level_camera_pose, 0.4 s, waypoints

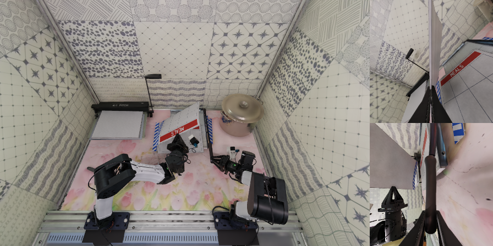R 168 803 400, -79 30 53, 29 95 -11, 22. L -28 685 475, -4 -1 100, 59 81 3, 2. Camera 888, 1 77 64, 100 -1 0
R542701350421530553529595489022 L493671369496499600559581503002

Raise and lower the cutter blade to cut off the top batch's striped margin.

R542686353419532549523594476018 L494667372499499600586552501000
